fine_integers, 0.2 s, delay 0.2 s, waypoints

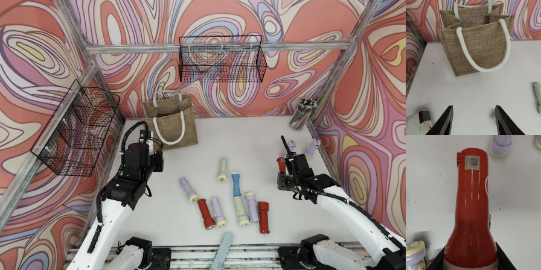R 264 -265 118, 49 -6 -87, -12 -99 0, 49. L 315 262 272, 85 0 -52, -2 -100 -2, 52. Camera -94 65 882, 63 1 -78, -1 -100 -2
26424,-26484,11836,30006,-1799,7929,4851,31547,26207,27171,-27362,362,-15282,5184

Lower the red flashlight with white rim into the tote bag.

26427,-26410,13067,29961,-1890,7891,575,31658,25371,27683,-27391,233,-15281,5222
